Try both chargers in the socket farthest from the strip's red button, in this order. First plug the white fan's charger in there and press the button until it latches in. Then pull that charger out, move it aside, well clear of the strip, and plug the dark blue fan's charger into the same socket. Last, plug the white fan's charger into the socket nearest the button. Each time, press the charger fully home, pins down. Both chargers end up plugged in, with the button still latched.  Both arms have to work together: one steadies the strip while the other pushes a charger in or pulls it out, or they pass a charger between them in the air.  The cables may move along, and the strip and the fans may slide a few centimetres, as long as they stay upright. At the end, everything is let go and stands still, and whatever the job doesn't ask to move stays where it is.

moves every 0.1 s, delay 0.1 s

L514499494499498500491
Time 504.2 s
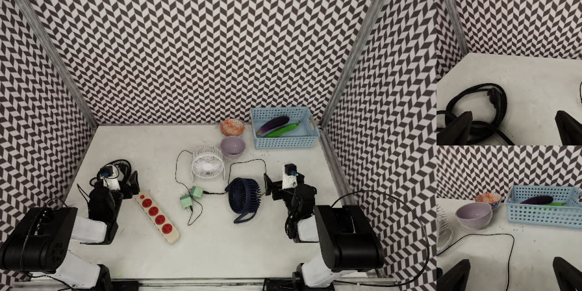C551 R552691374480520596598500520095 L405691374492521597600496509096

L527499488498497500491
L537497482497496500495
L520497485497493499500
L513500484496490500492
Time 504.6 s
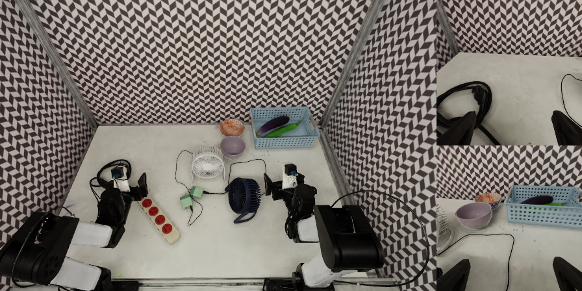C551 R552691374480520596598500520095 L417690371496522597600497505087

L515504483495488500492
L527503480495489500495
L516499486497490500500
L512495488498488499492
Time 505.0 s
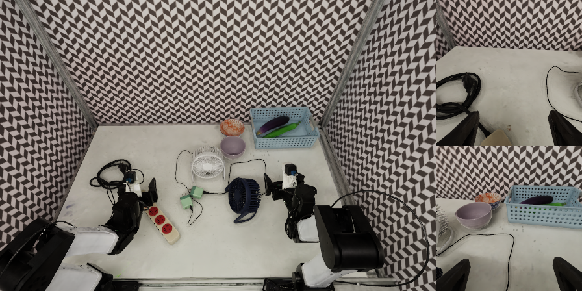C551 R552691374480520596598500520095 L428691366493527596600498507079

L514494487498486499492
L528494483497488499495
L517495488498490499500
L511500487497488501493
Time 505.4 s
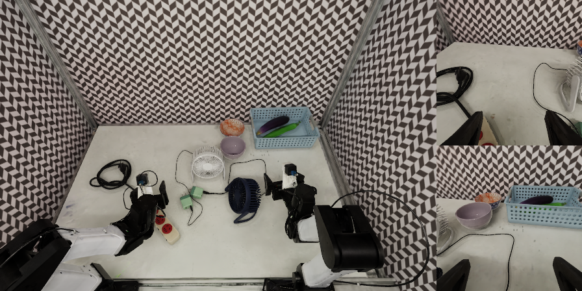C551 R552691374480520596598500520095 L438689361490529595599497512071

L512506485496487502493
L525507482496489502500
L528511481497489501494
L523516480497488502494
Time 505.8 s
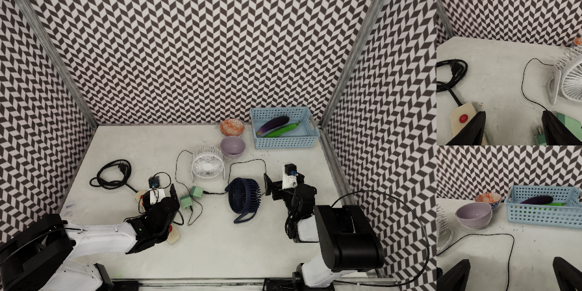C551 R552691374480520596598500520095 L448690357485533593598497517064

L518518481497488503500
L517520481498489503500
L515520482499490503500
L512520483499491503500
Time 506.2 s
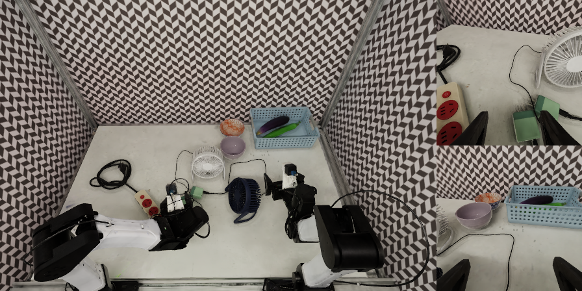C551 R552691374480520596598500520095 L460696352480538590597497523060

L503513488500492504500
L500509490501493504494
L500507492502494504494
L503507492502495504500
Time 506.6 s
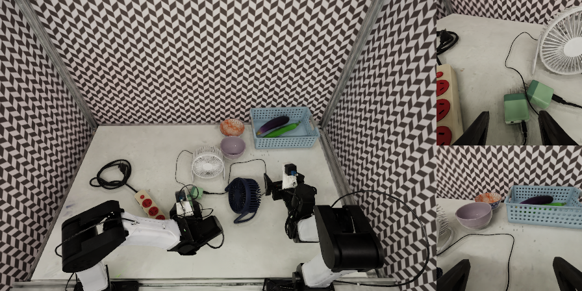C551 R552691374480520596598500520095 L465702349475541588596497528056

L503506493502496505500
L500503494502497505500
L499501495503497506500
L499501496503498506500
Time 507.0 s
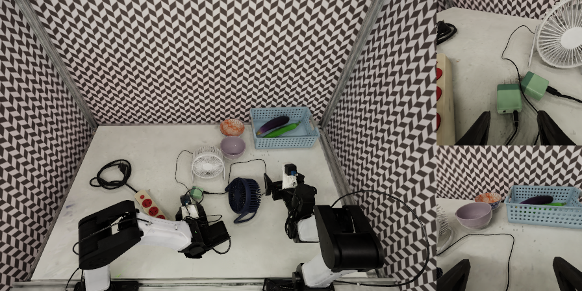C551 R552691374480520596598500520095 L469705347474542587595496531054

L500501496502498506500
L499501496502498506500
L499499497502499506500
L496498497502499506500
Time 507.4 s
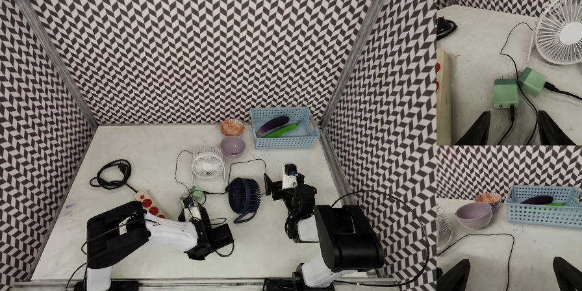C551 R552691374480520596598500520095 L471707346473542587595496532054

L494498498502499507500
L494497499502499507500
L495497499502500507500
L495497499502500506500
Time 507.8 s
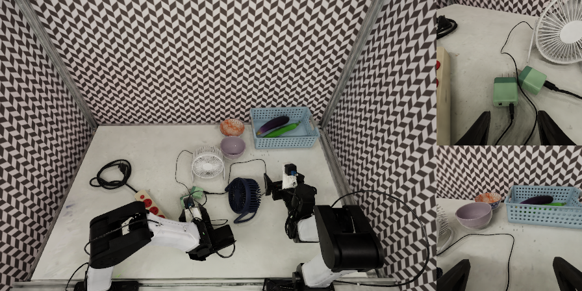C551 R552691374480520596598500520095 L471707345472542586594496533054

L495497499502500506500
L497497500502500504500
L498498500
L499498500
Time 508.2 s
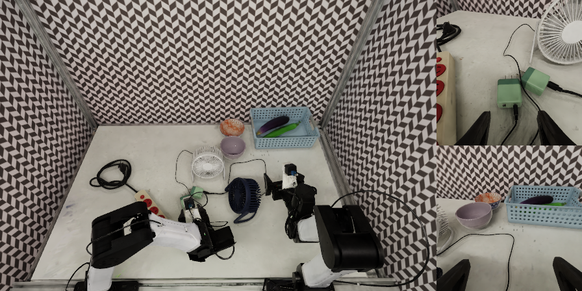C551 R552691374480520596598500520095 L470707345470539587594500533054

hold
hold
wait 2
L497507508498498499500
L494514517496497498500
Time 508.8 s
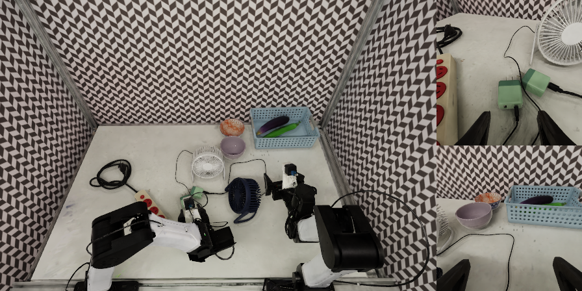C551 R552691374480520596598500520095 L470706345470538587594500533054

L495514515496497498500
L493518517495497499500
L495521513494498499500
L496521511494499499500
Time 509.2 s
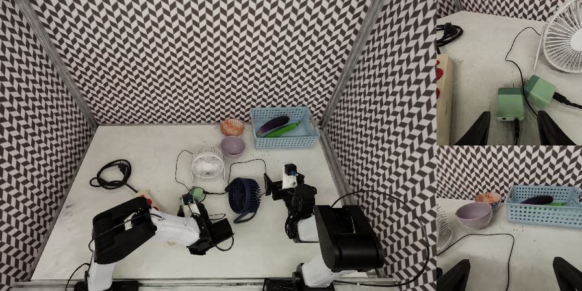C551 R552691374480520596598500520095 L468708350467539586593499537054

L495520510494500499500
L495518509495501499500
L496518508495501500500
L498516506496501500500
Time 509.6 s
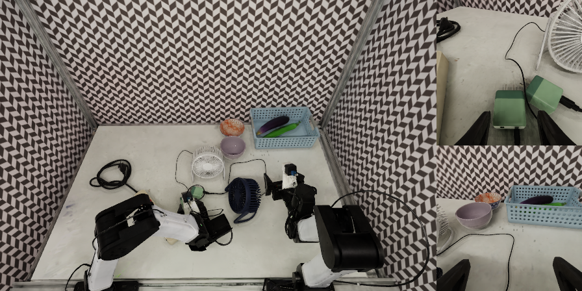C551 R552691374480520596598500520095 L467711353466540585593499538054

L498515505496501500500
L497514505496501499500
L496515506496501499500
L495516506496501499500
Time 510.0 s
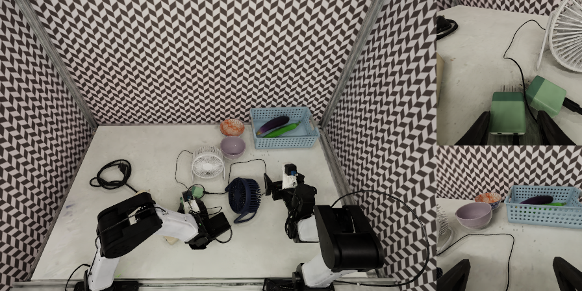C551 R552691374480520596598500520095 L467713355466540585593499538054

L496515505496501500500
L498512503496501499500
L499510501496501499500
L498509500496501499500
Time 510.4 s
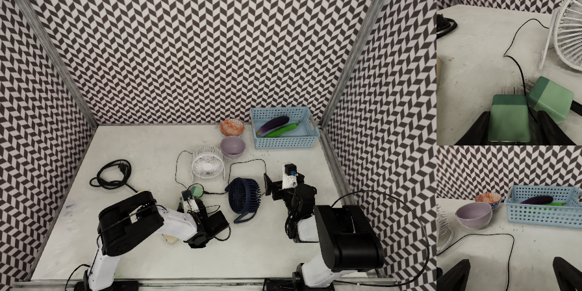C551 R552691374480520596598500520095 L466715356466540585593500538054

L498509500496501500500
L498509500496501500500
L498508500496501500500
L498507500
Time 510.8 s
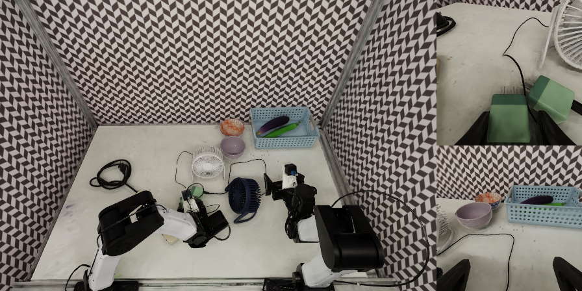C551 R552691374480520596598500520095 L466716357466541584593500537054

L499505499
L499503499
hold
hold
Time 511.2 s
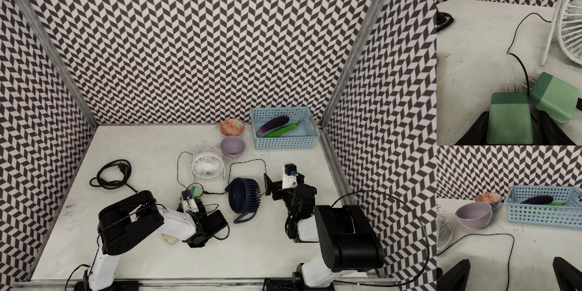C551 R552691374480520596598500520095 L465717357467543584593501537054

hold
L500500500500500500460
L500500499500500500460
L500500500500500500461
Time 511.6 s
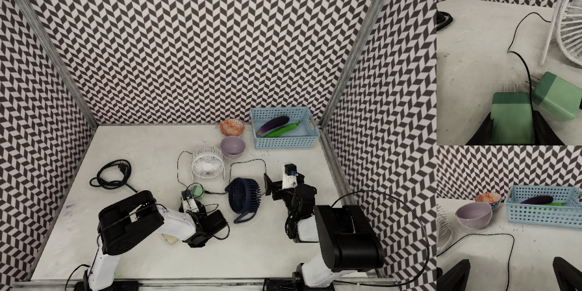C551 R552691374480520596598500520095 L466717357467543584593500537040

L500500500500500500461
L500500500500500500461
hold
hold
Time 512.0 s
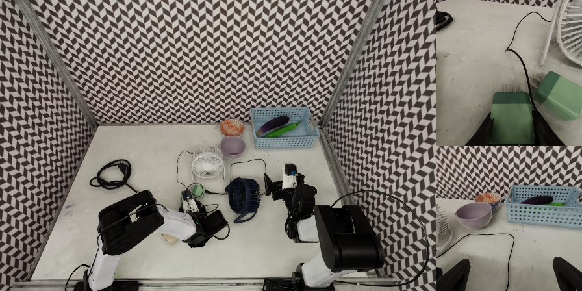C551 R552691374480520596598500520095 L466717357467543584593500537040

R498479491501495498485 L498485496493503502490
R496458483501491496485 L496470493487507503490
R494446478503488496476 L495465491483510504490
R492451479501487495484 L496462492484510503490
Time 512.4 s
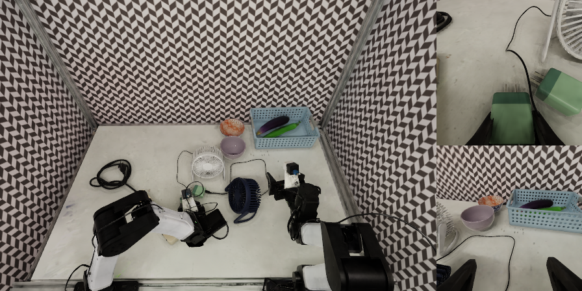C551 R552682371477517596597498524077 L465715355469549581594505533040

R490470482494487495491 L497468493486510503490
R491491488491490497500 L498480494490507503490
R486489484493488496482 L498482495490507503490
R480484481495487495482 L498481495489507502490
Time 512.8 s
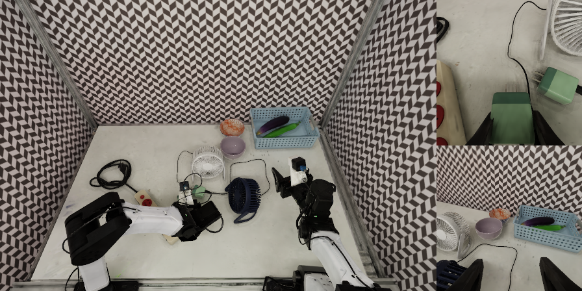C551 R550669366469516594594493533061 L463709352473560575596514523040

R477471478499485494490 L499476496489508501490
R468470477502484494486 L501473497489508499490
R461480477501483494486 L503473497489509499490
R456491476500483494492 L503475497489509499490
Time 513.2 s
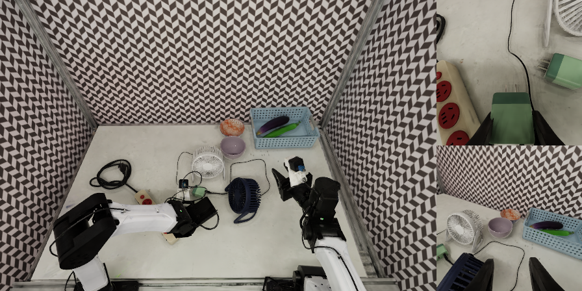C551 R544662360458518589589488544038 L460707350475570567597522514040

R457496478500484494489 L503476496489509499490
R459494480503487494490 L502476496489509499490
R460493482504488494494 L502476496488509499490
R461494483505490494490 L502476496488509499490
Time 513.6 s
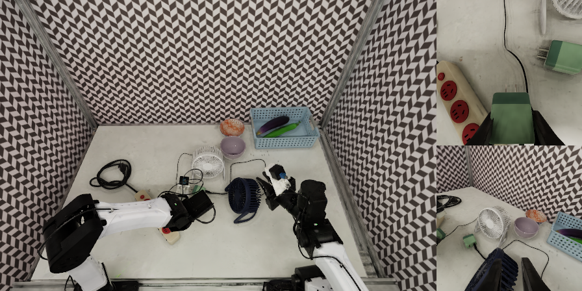C551 R528664352442523578577485562024 L459705347478579558597526502040

R463496485505491494490 L502476496489509499490
R463496485505491495494 L502477495489510499490
R478496493504495496500 L503478497493507498490
R478497493504496497494 L503478497493507498490
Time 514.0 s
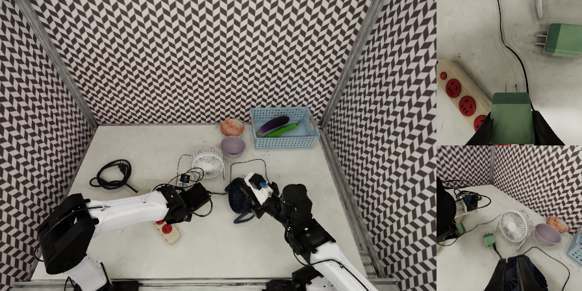C551 R514665345432525569566480572015 L458703345479586547595528490040

R474498491506495497494 L502478497492507498490
R465499486506492497500 L502476497491508498490
R476497492506495499500 L503478500495506497490
R479502493506496499500 L502478498494507497490
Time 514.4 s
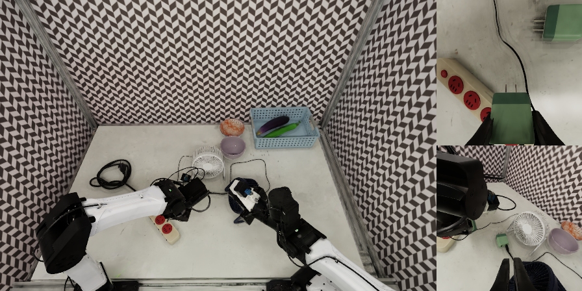C551 R504668341427528563558476578007 L457702343480591537594529480040

R476505490506496499500 L501479497492507498490
R467510484506493499500 L501477497491508498490
R467513483505493499493 L501477497490509498490
R471513486506495500493 L500480494489509499490
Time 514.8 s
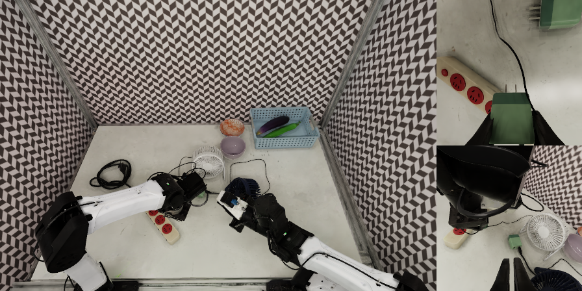C551 R495675335424531556550473582004 L456699341481594528592527471040

R472512487507496501500 L499482493488509500490
R472512486507496502500 L499483493487509501490
R473512486507496503500 L498486492487510502490
R473511487507497504500 L497487491486510502490
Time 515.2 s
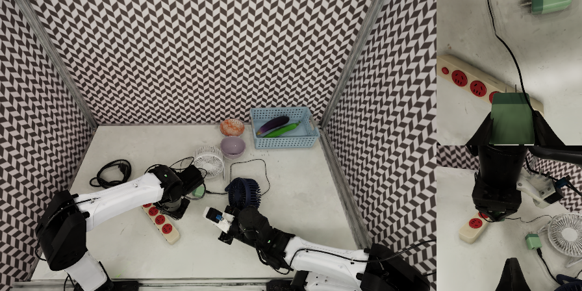C551 R486685328421536550541470586000 L455696339482597517588524460040

R481500493506499506500 L498489493490507501490
R480499493506498506500 L498488494490507501490
R477501492506498507500 L498488494490507501490
R472511486505496505500 L497488493488508501490
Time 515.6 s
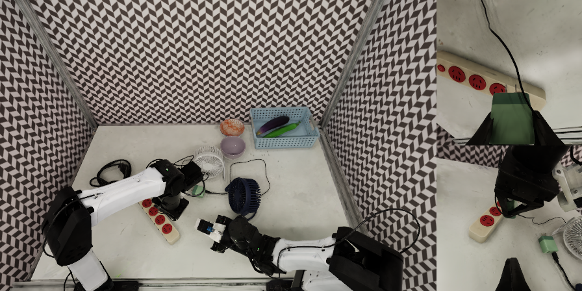C551 R480692324420536547537468587000 L454695337479598506584521450040

R480506490504497504500 L498489495491506500490
R480502491505498506500 L497490494491507501490
R477499491505498507500 L497490493490507501490
R475507487504496505500 L497490494490507501490
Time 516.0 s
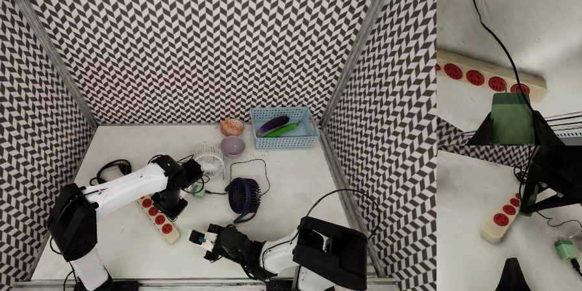C551 R474700319418537544532466589000 L453695335477597497580517443040

R476504490504497505500 L497490494491506501490
R480489498505499508500 L495493491488508502490
R483481502504500509500 L494496488485509502490
R488480503504501508500 L495497490487508502490
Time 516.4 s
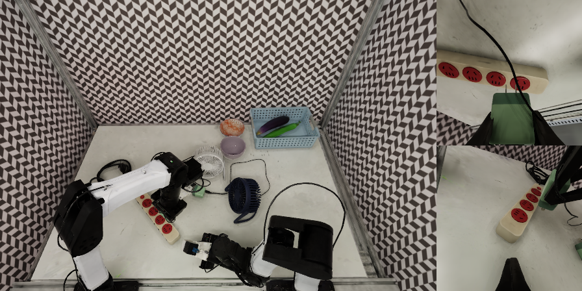C551 R470707315417539540527465590000 L452695333474596488575512435040

R490484503503501507500 L495497490489506501490
R491486502503500506500 L497496492491505500490
R492487502502500505500 L497496493492505500490
R493491501502500503500 L496498493492504501490
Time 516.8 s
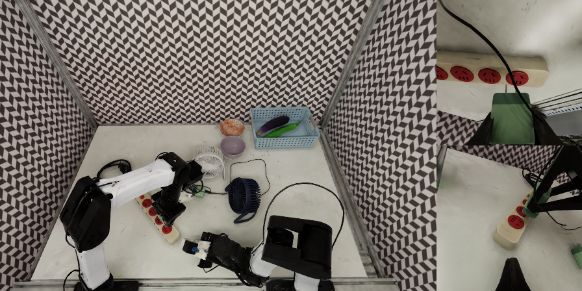C551 R469704316416535542529465589000 L450697330470593479570506429040

R496494500 L496498493493504501490
R498497500 L496498493493504501490
L496497494494503501490
L496496494495501501490
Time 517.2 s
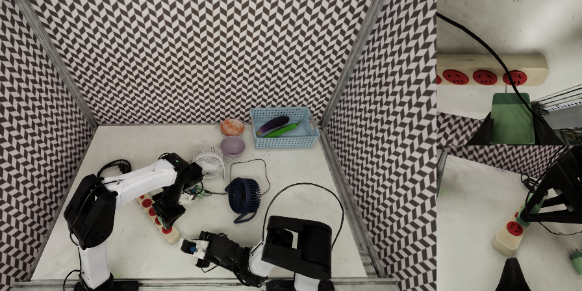C551 R468702316415532542530464588000 L449698329469591474567502426040

L497494495497500501490
L497493495
L497493496
L497493496
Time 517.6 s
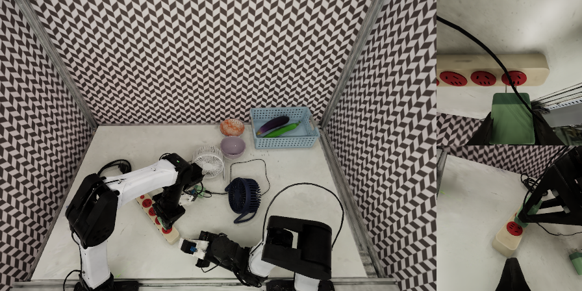C551 R468702316415532542530464588000 L449699329468591473566501425040

L498494497
L499495498
L500496500
L501497501
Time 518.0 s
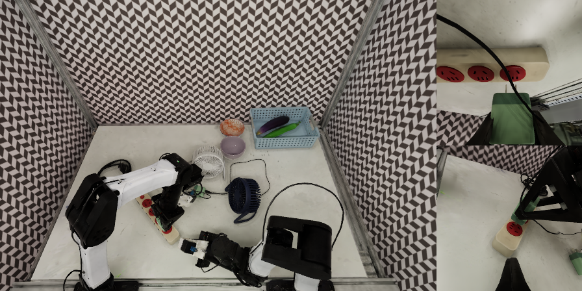C551 R468702316415532542530464588000 L448698328467590471566500425040

L502497502
L502497502
L502498502
L501498501
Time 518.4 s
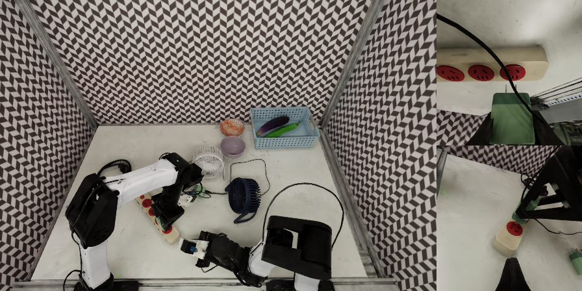C551 R468702316415533542530464588000 L448698328467590471566500425040

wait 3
L500502499
L499505497
L499506496
L498510496
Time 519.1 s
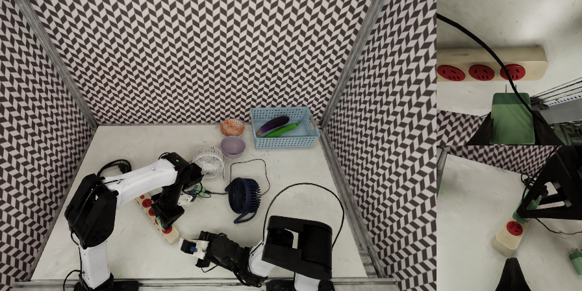C551 R468702316415533542530464588000 L448697328467590471566500425040

L499512496
L500511497
L501511498
L501511499
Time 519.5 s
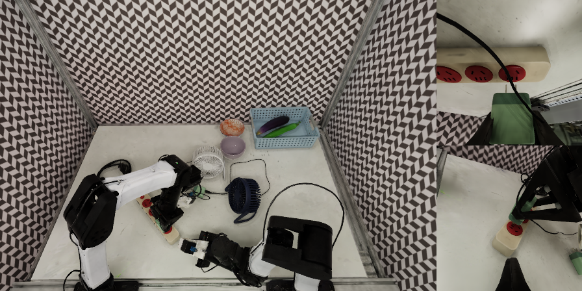C551 R468702316415533542530464588000 L448699327467590471566500425040

L500510499
L500509498
L500507498
L500507498
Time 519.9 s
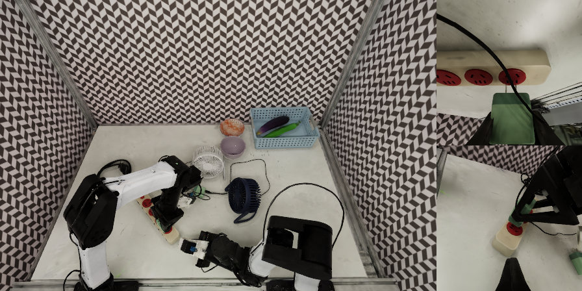C551 R468702316415533542530464588000 L448700327468590472566500425040

L500506498
L500506498
L500505498
L500504499
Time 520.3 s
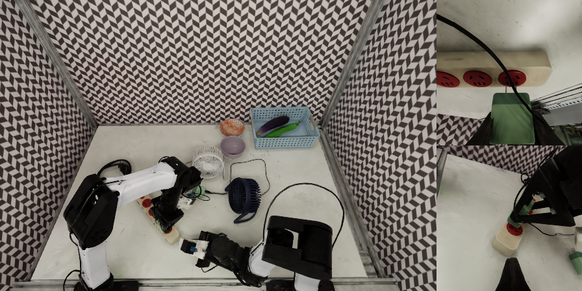C551 R468702316415533542530464588000 L448701327468590471566500425040

L500502500
hold
hold
hold
